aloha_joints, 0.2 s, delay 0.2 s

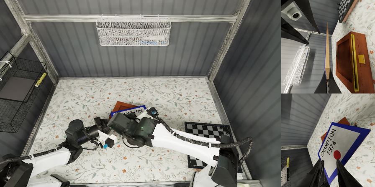R joints 64 89 79 -48 40 107, 257 -13 232, 75 9 -65, -51 -54 -67, 40. L joints -26 73 19 47 32 82, 277 72 180, 53 -84 -11, -23 -2 -97, 4. Camera -122 -49 882, 63 -1 -77, -2 -100 0
[-0.445, 1.274, 0.325, 0.824, 0.557, 1.430, 0.04, 1.119, 1.549, 1.382, -0.842, 0.701, 1.871, 0.42]

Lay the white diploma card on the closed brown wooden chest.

[-0.386, 1.047, 0.197, 0.611, 0.772, 1.573, 0.00, 1.152, 1.652, 1.545, -1.064, 0.630, 1.827, 0.42]
